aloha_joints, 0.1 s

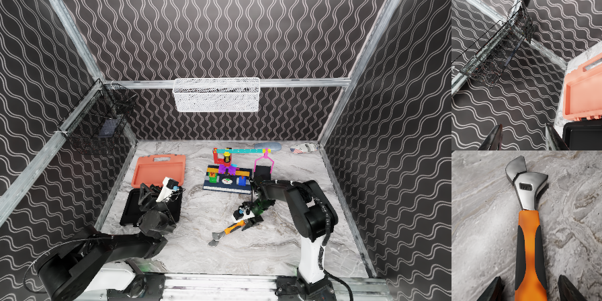R joints 22 114 61 -42 -45 -100, 238 -80 15, -33 63 -71, 87 49 3, 54. L joints -37 80 13 81 -72 70, 295 285 220, 81 59 8, 38 -42 -83, 44. Camera -82 -44 870, 66 4 -75, 3 -100 -3
[-0.654, 1.388, 0.232, 1.422, -1.261, 1.219, 0.46, 0.392, 1.987, 1.060, -0.725, -0.777, -1.745, 0.57]

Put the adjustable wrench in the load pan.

[-0.654, 1.388, 0.232, 1.422, -1.261, 1.219, 0.46, 0.393, 1.987, 1.060, -0.724, -0.777, -1.740, 0.57]
